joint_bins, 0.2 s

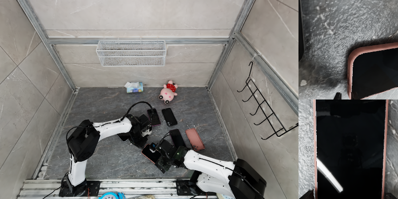R joints 52 64 26 -33 0 0, 135 -136 26, 21 27 -94, 78 -62 0, 73. L joints -49 116 82 -54 18 -11, 213 -14 29, -23 -22 -95, -57 -76 31, 13. Camera -117 -57 888, 64 -1 -77, -1 -100 0

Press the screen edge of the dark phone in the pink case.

128 128 128 128 128 128 203 128 128 128 128 128 128 33
